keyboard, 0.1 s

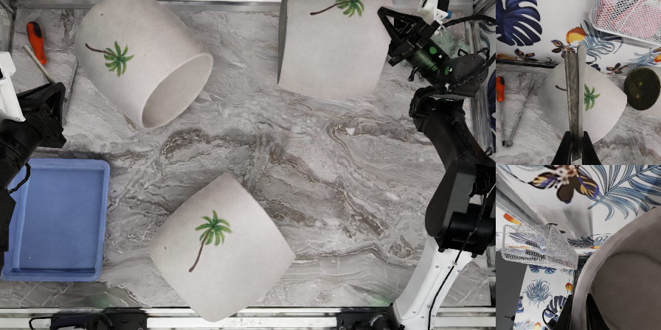R 268 691 413, -75 -17 64, -16 98 8, 12. L -288 590 220, 24 46 85, 95 -28 -12, 11. Camera 902, 2 98 17, 100 -2 0

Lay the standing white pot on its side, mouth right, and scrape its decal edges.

R> d1 f2 x12 L> a2 f1 s2 x11
